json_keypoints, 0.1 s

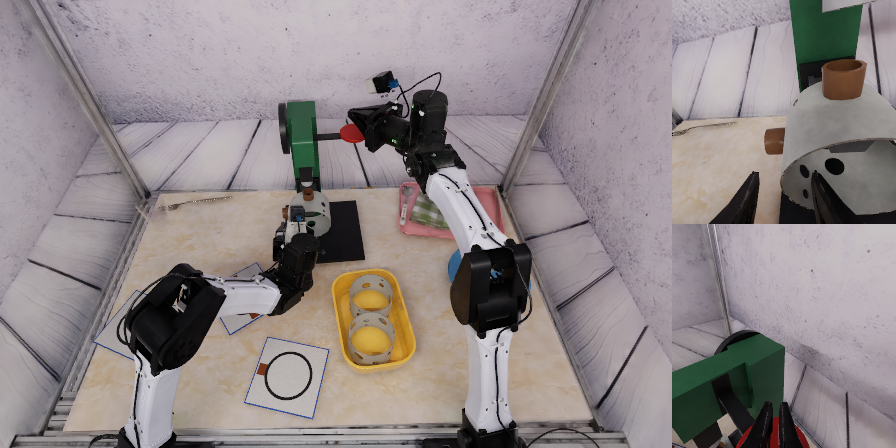R 585 -95 401, 66 75 -3, 75 -66 1, 4. L 485 63 149, 97 16 -16, 13 -98 -17, 37. Camera -133 -49 875, 65 0 -76, -2 -100 -2
{"right": {"points": [505.7, -184.5, 404.9, 576.2, -86.8, 401.2, 594.1, -102.6, 401.4]}, "left": {"points": [368.7, 43.5, 168.8, 489.2, 34.7, 144.2, 481.7, 90.8, 154.1]}}

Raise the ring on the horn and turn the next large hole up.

{"right": {"points": [458.5, -211.3, 445.5, 544.8, -127.3, 439.8, 559.4, -145.7, 438.5]}, "left": {"points": [378.4, 46.8, 168.0, 499.1, 36.2, 144.2, 492.3, 92.6, 154.4]}}
